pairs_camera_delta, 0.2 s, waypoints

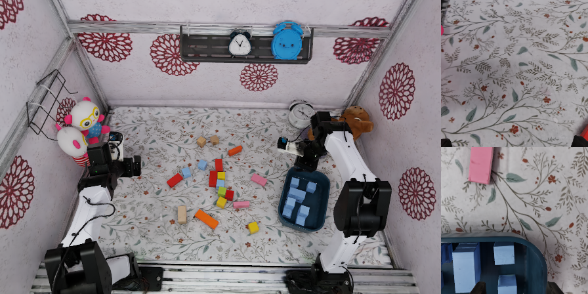R 283 61 985, -22 44 87, 36 -79 49, 46. L -333 45 953, 2 -25 97, 100 2 -1, 89. Camera 981, 1 -57 -82

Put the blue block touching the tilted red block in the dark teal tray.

R: position x=-53 y=-5 z=-8 rotation rx=-2.4 ry=-2.1 rz=+2.4 grip=+1 | L: position x=+0 y=+0 z=+0 rotation rx=-0.1 ry=-0.1 rz=+0.0 grip=+1
